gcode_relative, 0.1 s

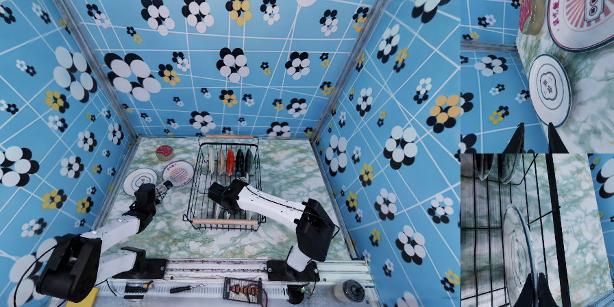R 244 -139 168, 53 -43 -74, -13 -90 43, 6. L 313 340 106, 79 41 -46, -33 -36 -87, 26. Camera -121 -51 901, 63 0 -77, 1 -100 1

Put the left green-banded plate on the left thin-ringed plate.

T1 G91 G1 X0.6 Y-0.6 Z13.7 A0.5 B-0.4 C-0.1 S0.2
T2 G91 G1 X-2.7 Y-17.4 Z18.6 A-4.6 B-0.7 C0.8 S26.0
